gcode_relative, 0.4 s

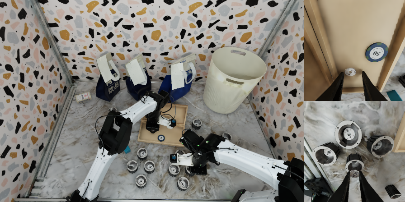R 165 -143 64, 5 4 -100, 99 -12 4, 23. L 386 32 20, -2 -1 -100, -99 12 2, 42. Camera -109 53 868, 63 -1 -78, 0 -100 2

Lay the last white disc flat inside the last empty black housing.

T1 G91 G1 X0.0 Y0.0 Z0.0 A0.0 B0.0 C0.0 S12.5
T2 G91 G1 X6.3 Y-1.0 Z-0.6 A-0.5 B-1.5 C0.5 S42.4
